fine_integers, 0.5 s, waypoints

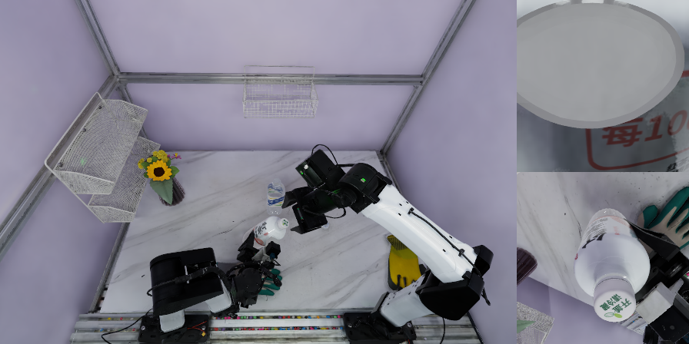R 219 -30 289, 16 45 -88, -89 -31 -33, 58. L 234 45 129, 97 -24 -6, -24 -84 -48, 63. Camera -114 67 882, 64 -2 -77, -1 -100 1
21881,-2998,28916,-22103,14580,1636,5802,23441,4532,12870,-20227,7883,-20214,6278

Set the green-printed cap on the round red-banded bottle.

21430,-3602,28849,-22087,14779,1678,5858,23376,4497,12925,-20333,7781,-20261,2230
